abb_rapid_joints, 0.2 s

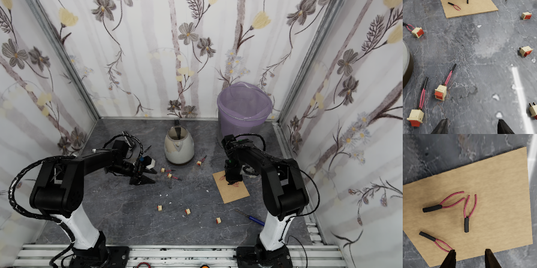R joints 16 104 70 -57 0 106, 305 -208 59, -2 0 -100, -100 -1 2, 27. L joints -3 103 58 -39 56 81, 298 148 87, -2 -82 -57, -100 -1 4, 42. Camera -114 -52 864, 65 -2 -76, 0 -100 2
T_ROB_R: MoveAbsJ [16.5,103.9,70.4,-56.9,-0.1,106.5], vmax, fine, tool0;
T_ROB_R: g_MoveTo 26.6;
T_ROB_L: MoveAbsJ [-2.9,103.2,57.8,-39.4,56.0,80.9], vmax, fine, tool0;
T_ROB_L: g_MoveTo 42.3;

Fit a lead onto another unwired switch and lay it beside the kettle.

T_ROB_R: g_MoveTo 25.8;
T_ROB_L: MoveAbsJ [-4.0,86.0,39.7,-28.6,54.2,69.7], vmax, fine, tool0;
T_ROB_L: g_MoveTo 42.7;
